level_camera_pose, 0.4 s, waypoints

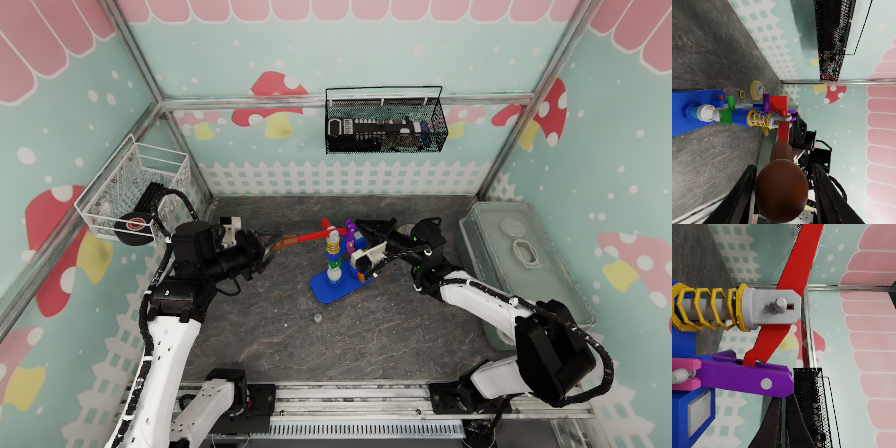R 64 593 478, -82 1 58, -2 -100 -2, 2. L -136 544 383, 69 32 64, 29 -94 15, 42. Camera 883, 0 78 63, 100 0 0
R516648369418501558498400498002 L466636346569532564529406515042

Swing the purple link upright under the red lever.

R514647368419502558497400500002 L466636346569532565530406515041
